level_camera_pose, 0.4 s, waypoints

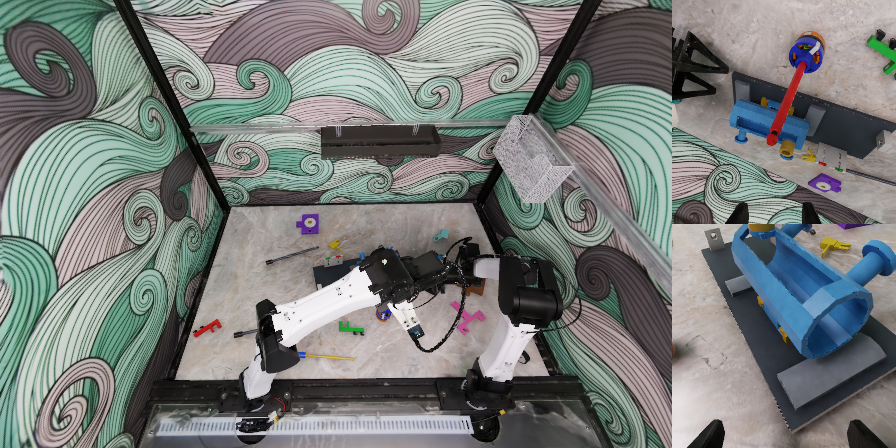R 263 852 464, -89 41 22, 26 5 96, 69. L 123 650 314, 12 90 42, -88 29 -37, 31. Camera 905, -2 77 64, 100 2 0
R566713366411541522526505596069 L531662328512590542412529463031

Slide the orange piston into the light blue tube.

R566713366411541522526505597070 L533664328500573569404519479030
